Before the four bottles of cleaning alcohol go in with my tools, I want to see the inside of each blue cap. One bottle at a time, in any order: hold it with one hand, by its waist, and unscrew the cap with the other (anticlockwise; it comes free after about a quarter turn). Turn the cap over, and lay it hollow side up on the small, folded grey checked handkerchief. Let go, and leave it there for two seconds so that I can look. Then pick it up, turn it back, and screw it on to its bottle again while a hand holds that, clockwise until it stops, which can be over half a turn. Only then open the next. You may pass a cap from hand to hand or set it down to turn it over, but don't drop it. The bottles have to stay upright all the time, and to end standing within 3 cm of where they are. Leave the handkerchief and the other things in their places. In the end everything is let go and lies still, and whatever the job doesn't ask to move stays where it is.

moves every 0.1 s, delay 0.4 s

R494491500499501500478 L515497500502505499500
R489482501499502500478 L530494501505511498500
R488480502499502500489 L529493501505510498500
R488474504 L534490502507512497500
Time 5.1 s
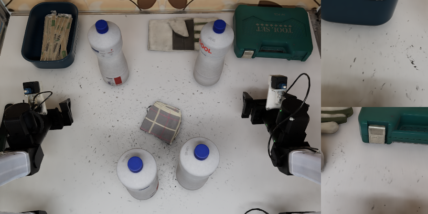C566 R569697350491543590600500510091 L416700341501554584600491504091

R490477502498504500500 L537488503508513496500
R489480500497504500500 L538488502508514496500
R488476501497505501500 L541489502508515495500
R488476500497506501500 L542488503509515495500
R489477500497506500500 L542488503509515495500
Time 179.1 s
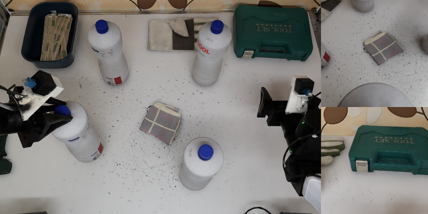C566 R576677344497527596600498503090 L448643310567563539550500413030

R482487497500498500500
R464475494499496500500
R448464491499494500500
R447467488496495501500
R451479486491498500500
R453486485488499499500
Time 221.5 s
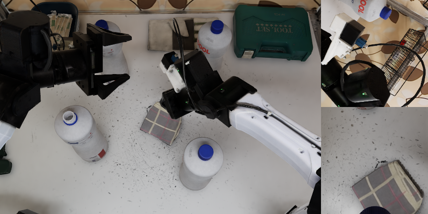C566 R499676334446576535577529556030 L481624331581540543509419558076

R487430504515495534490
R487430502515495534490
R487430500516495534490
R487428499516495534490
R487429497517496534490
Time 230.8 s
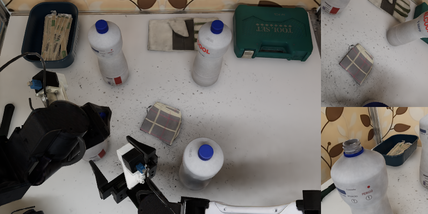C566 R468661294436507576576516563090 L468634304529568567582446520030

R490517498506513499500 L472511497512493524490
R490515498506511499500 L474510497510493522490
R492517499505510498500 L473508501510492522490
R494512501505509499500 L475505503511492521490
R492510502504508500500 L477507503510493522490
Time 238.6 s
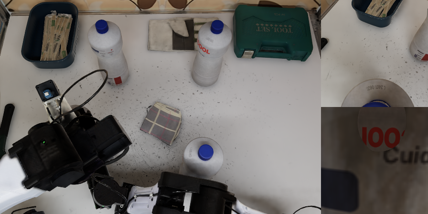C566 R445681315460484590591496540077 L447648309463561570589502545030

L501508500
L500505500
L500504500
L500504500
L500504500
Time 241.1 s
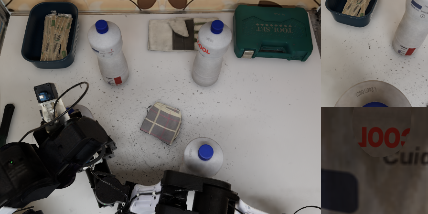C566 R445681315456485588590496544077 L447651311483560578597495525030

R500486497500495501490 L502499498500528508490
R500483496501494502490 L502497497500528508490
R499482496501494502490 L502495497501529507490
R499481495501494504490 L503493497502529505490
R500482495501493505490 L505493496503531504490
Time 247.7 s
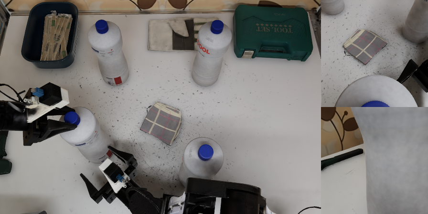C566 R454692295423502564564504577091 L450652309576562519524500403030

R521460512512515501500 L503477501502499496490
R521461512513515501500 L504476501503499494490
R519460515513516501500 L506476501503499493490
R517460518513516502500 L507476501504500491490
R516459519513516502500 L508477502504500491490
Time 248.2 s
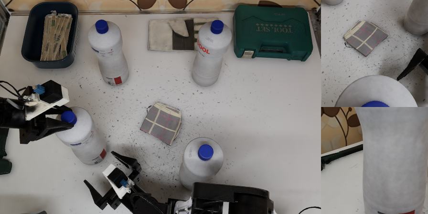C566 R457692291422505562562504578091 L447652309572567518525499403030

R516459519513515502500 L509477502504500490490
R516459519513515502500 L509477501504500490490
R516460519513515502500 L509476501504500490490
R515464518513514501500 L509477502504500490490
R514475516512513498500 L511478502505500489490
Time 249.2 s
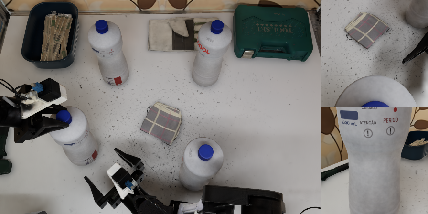C566 R459682293426497568568505574091 L446650309568571518527499404030

R499502500502500497500 L509487500503501491490
R498501500 L508489500503501493490
R498502499 L506492499502501495490
R498502499 L504495499502501497490
R498502499 L502498500
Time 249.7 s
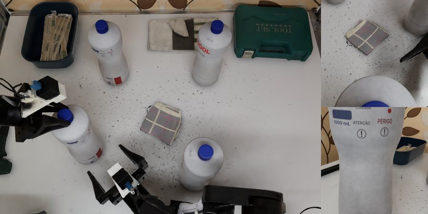C566 R462681295431495572572498569091 L447648310572567519527499404030

R498502499
R499502499
R499502500
R499502499
R501487495497500497500
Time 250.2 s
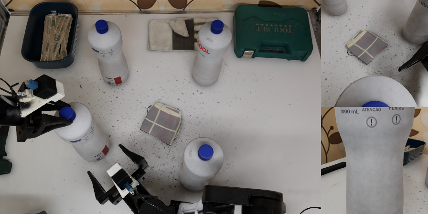C566 R462681295431495572573497569091 L449646310575563520526500403030

R502472491495499494500
R506455492493499493500
R508448491491498492500
R510459497490496488500
R512473504490494484500
R516485515490492482500
R519489524491491483500
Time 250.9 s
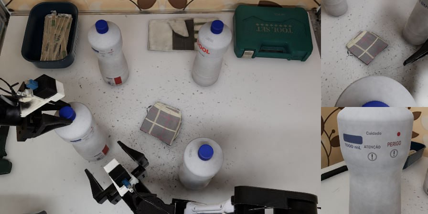C566 R463665294430499572572499570091 L449646310575563520526500403030

R520493528491489485500
R518493526492487488500
R513496519493486491500
R513497518495485493500
R513496519496484495500
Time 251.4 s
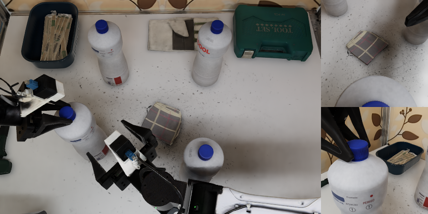C566 R468650301427512568568497574091 L449646310575563520526500403030

R513494520497485497500
R514492522499485499500
R513493521500483501500
R512495520500484501500
R511500522501484502500
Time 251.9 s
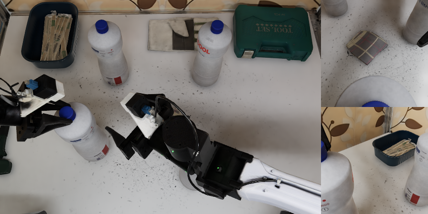C566 R477649317422525557559498581091 L449646310575563520526500403030

R508507523501483502500
R506511521502484503500
R506512523503485505500
R505510523506484507500
R504508520506486508500
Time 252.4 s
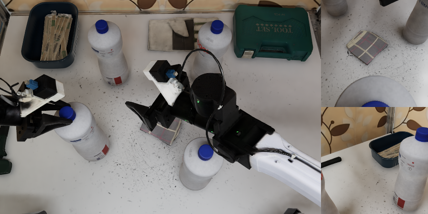C566 R485648328416525548550501587091 L449646310575563520526500403030

R504513520507487509500
R502516518509487511500
R501517515509489510500
R501525513508490510500
R501524509508491510500
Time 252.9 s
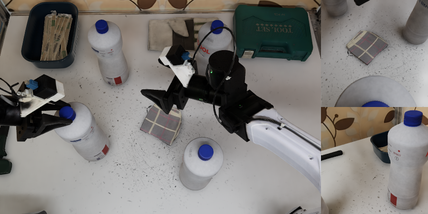C566 R491658341409521536538506592091 L449646310575563520526500403030

R500523508507492511500
R501516505506495508500
R500512502505496508500
R500508501505496507500
R501513502503497506500
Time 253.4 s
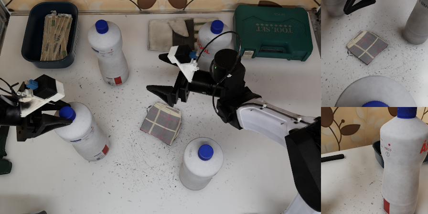C566 R491669349404509527527503596091 L449646310575563520526500403030

R502515502502498505500
R501512502502499504500
R501509501502499504500
R501510502501499503500
R502511503500499503500
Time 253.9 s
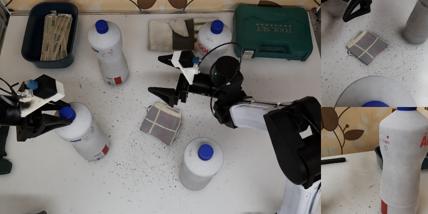C566 R491673350403501524524501597091 L449646310575563520526500403030

R502511503500499503500
R501507503
R500504502
hold
R500503501
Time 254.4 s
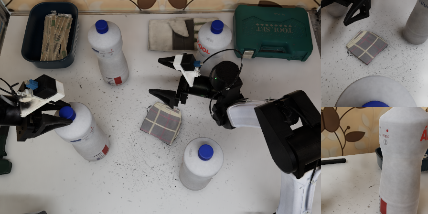C566 R491677351403497522522500597091 L449646310575563520526500403030

R501505501
R501505501
R501505501
R501503501
hold
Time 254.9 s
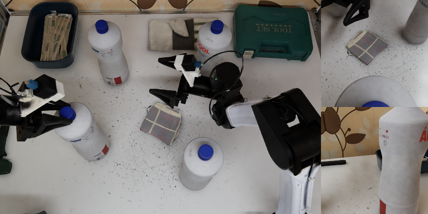C566 R491677351402495522522499598091 L449646310575563520526500403030

hold
hold
L499497500499492500490
L499494500499485500490
L499490500500478500490
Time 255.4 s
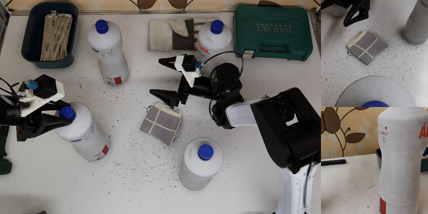C566 R491678351403495522522500598091 L449646310575563520526500403030

L499486500501474501490
L503488500501480500490
L505492503501486500490
L510497502501491500490
L515498499502493501490
L522495491504494501490
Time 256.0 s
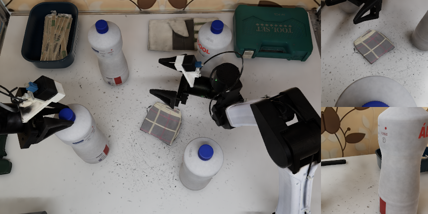C566 R491678351403495522522500598091 L450644307570563534544499410030

L528492488506493501490
L518490496507492500490
L518490500507490500490
L520489504507488500490
L517489509510490501490
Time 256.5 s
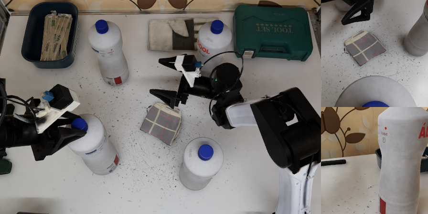C566 R491678351403495522522500598091 L458645301570565531544495411030

L520485507510488498490
L523484508511486497490
L519482512513488497490
L523479511512486494490
L525477513513484493490
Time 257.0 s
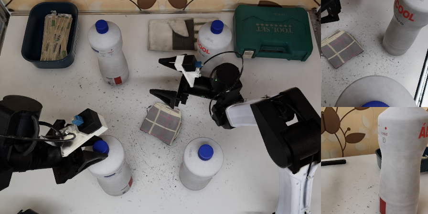C566 R491678351403495522522500598091 L469647291568568526542492410030

L523476515514486493490
L523474517513485491490
L522474521512484490490
L521474522514485491490
L520472522513486489490
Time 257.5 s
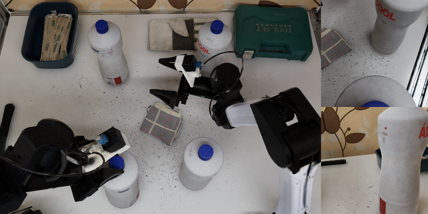C566 R491678351403495522522500598091 L479649281565572524539495408030

L519470523513486488490
L516473524513487487490
L513476526513487487490
L511476527512488487490
L510477526512489488490
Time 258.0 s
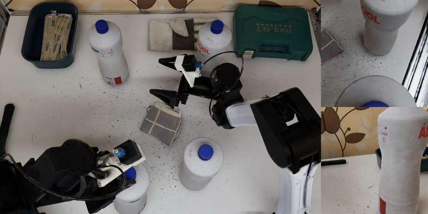C566 R491678351403495522522500598091 L483651279562574526542496409030

L508480524512489489490
L508482523512490489490
L508484524512490489490
L509487524511490490490
L510487524511490491490
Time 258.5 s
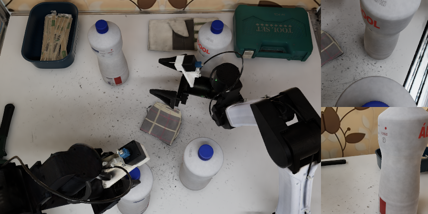C566 R491678351403495522522500598091 L485651280563573528544496410030

L510486524511490492490
L509487524510490492490
L509487524510490492490
L509487524510490492490
L509487523510490493490
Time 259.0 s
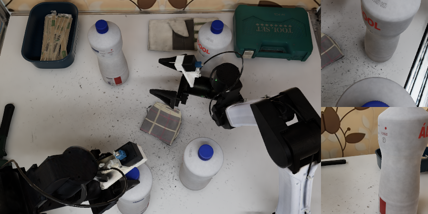C566 R491678351403495522522500598091 L484651279565570529544496410030

L507487522510490494490
L506487521509491495490
L504487519509493495490
L503487518509494496490
L502487516508495497490
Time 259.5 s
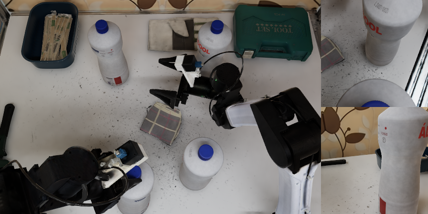C566 R491678351403495522522500598091 L485651280566569531546496411030

L500488514508495498490
L500488512507496498490
L500489504504499497490
L501491496500502496490
L502493493498503496490
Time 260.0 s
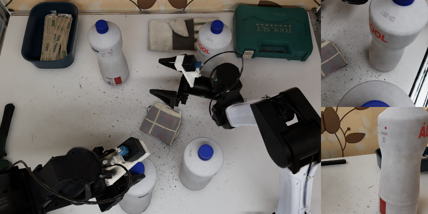C566 R491678351403495522522500598091 L487651283566566536549498413030

L501493492498503497490
L501494493498503497490
L501495495498502498490
L501497496
L501497498
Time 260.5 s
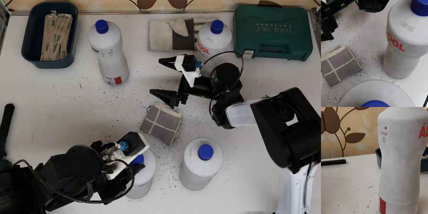C566 R491678351403495522522500598091 L486650287564564543553504415030

L500497499
L500497500
L499498500
hold
hold
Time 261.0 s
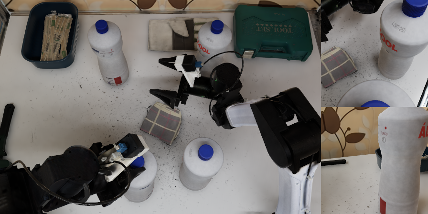C566 R491678351403495522522500598091 L487649285566563540551502414030

hold
hold
hold
hold
hold
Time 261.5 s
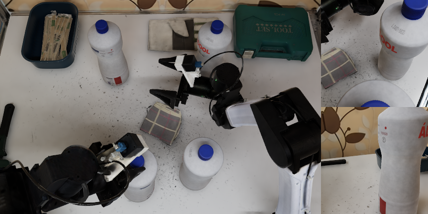C566 R491678351403495522522500598091 L486648285566563540551501414030

L499502499
L498504499
L498507499
L498510499
L498515500
L499519500
L501520501
L502517501
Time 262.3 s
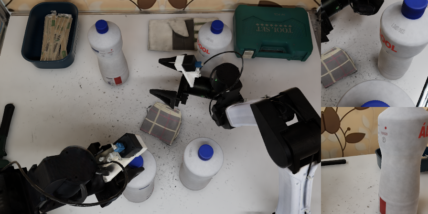C566 R491678351403495522522500598091 L486648285567562541551501414030

L503512502
L502509502
L502509502
L502509502
L502509501
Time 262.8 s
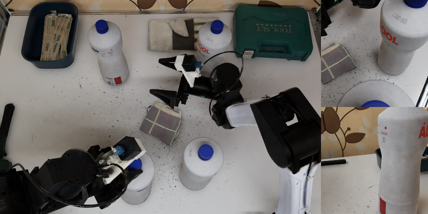C566 R491678351403495522522500598091 L485651284566564540551501414030

L502509501
L501509501
L501509501
L501509500
L501509500
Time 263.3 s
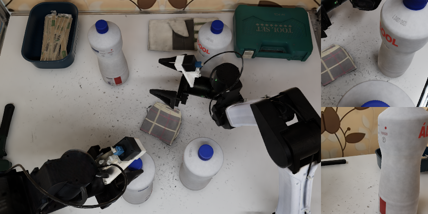C566 R491678351403495522522500598091 L486651285567562541551501414030

L500508500
L499508500499500503490
L499508499499500503490
L499508499498500503490
L498508499498500503490
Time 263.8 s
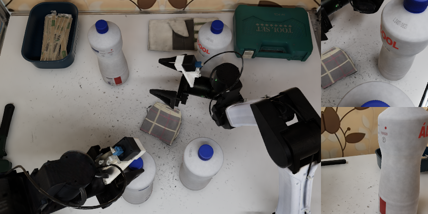C566 R491678351403495522522500598091 L486651285568561542552501414030

L498507499499500503490
L498506498
L497506499
L497506499
L497506499
L497506499
L497506499
L497506499
L497505499
L497505499
L497504499
L497504499
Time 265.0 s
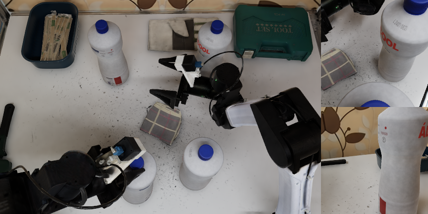C566 R491678351403495522522500598091 L486651285568560542552501414030

L497504499
L497504499
L497504499
L498504499
L498504499
L498504499
L498504499
L498504499
L498503499
L498504499499500502540
L498503499499500502540
L498503499499500501528
L503491501501500497500
L503489502502500496500
L503489502502500496500
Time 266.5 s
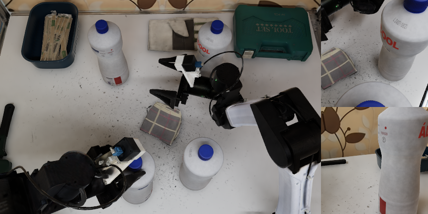C566 R491678351403495522522500598091 L485655284565564540552502414068

L503489502502500496500
R499501499 L496480498502500496500
R497501498 L488471493503500495500
R497501497 L477467487503500494500
R497501497 L468471481503500494500
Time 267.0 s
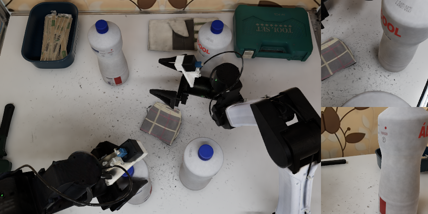C566 R491678351403495522522500598091 L485656284564566540552501414069

R498501497 L471483484501500497500
R498502496 L473491503
R498502496500500499500 L475493521499499499500
R498501496 L476494532
R498500497 L489493514500508499500
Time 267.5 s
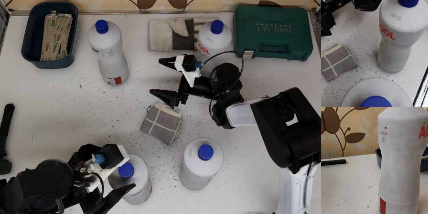C566 R491678351403495522522500598091 L477646279570558542550502414069

R498499496 L499491511501514497500
R498499496 L502492514501516497500
R498499496 L495491529502512496500
R498497497 L501491519502513496500
R498496497501500499500 L504490518503514495500
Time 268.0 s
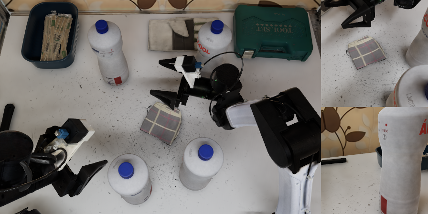C566 R491679351403496522522501598091 L465645290564560548559502419069

R499495498 L504488521504513495500
R500495498 L499486532504510495500
R501492499 L501487524504509496500
R502494500 L501488525504509496500
R502496500 L500491529504508496500
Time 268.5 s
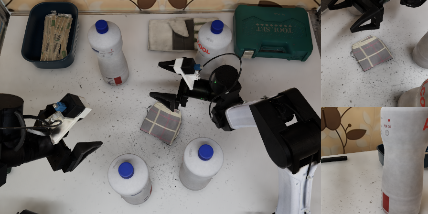C566 R491680350402498522522502598091 L460646304565562544557499418069

R502497500 L497487536505507495500
R503497500 L500489528504507496500
R503497500 L500490529504507496500
R504496501 L500488532504507496500
R504496502 L497488540504506496500
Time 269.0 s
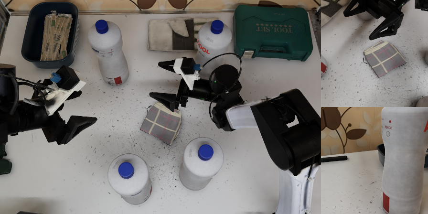C566 R491679350402498522522501598091 L457646317566562542554499416069

R504497502 L499492529502505496500
R504498502 L499494528502505496500
R504498503 L498492530502506496500
R504498504 L496492539502505496500
R505498504 L498495529501505496500
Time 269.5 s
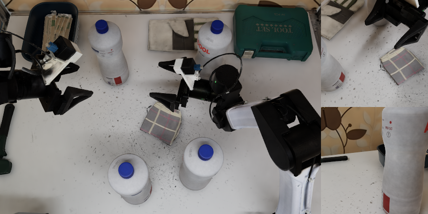C566 R491679350402498522522501598091 L454645331567562541552500414069

R504497506 L499498527500505496500
R504497507 L500496529500505496500
R503497508 L499495536500504496500
R503496508 L499498528499504496500
R502497508 L501500522498504496500
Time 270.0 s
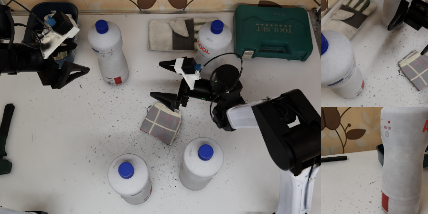C566 R492679350403498522522501597091 L451645346568562540549502413069

R501499508 L502499517498504496500
R501499509500500501500 L503499517499503495500
R501501508 L503501514498503495500
R501503508 L503502512498503495500
R501504508499500501500 L503500511498503496500
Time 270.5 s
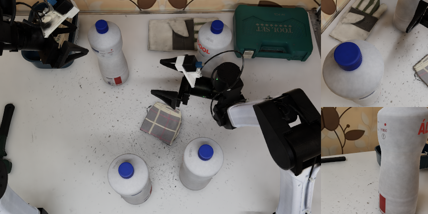C566 R492678351403497522522500597091 L449645358568562539548503412069

R501505508 L503499508498503496500
R501506507 L503499507498502496500
R501507507 L503501507498502496500
R501508507 L503502507498502496500
R501508507 L503502506498502495500
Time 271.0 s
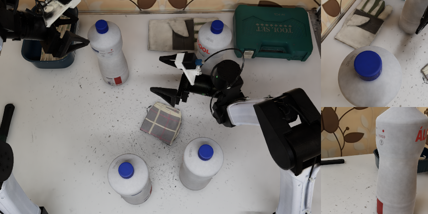C566 R491676352403496522522499597091 L449645365568562539547503412069

R502508505 L503501502498502495500
R501505503 L503500500498502495500
L503499500498502495500
R499498500 L503499500498502495500
L503499500498502495500
